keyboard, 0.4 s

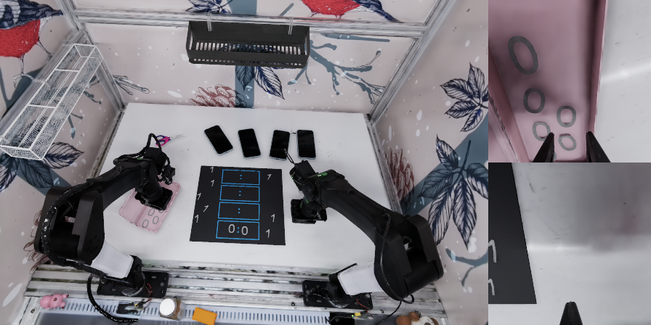R 209 806 310, 0 100 -1, 100 0 -3, 0. L -270 833 368, -1 100 -1, 94 1 -34, 27. Camera 872, 2 83 55, 100 -2 0

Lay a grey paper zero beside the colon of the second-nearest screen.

L> r1 x1
